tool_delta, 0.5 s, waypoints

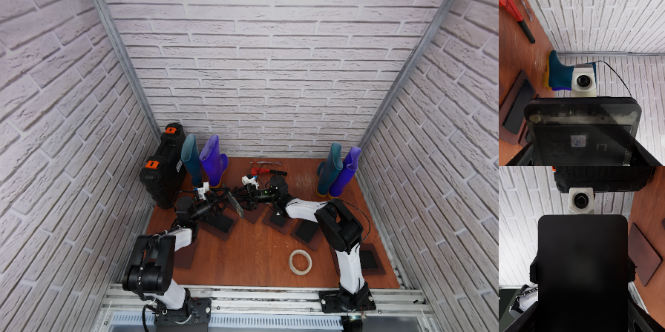R -52 729 430, -99 1 -14, 1 100 -1, 73. L -87 730 450, 82 1 57, 0 -100 2, 73. Camera 936, 1 77 64, 100 -1 0

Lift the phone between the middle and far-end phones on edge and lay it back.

R499500500500500500487 L500499494500500500521
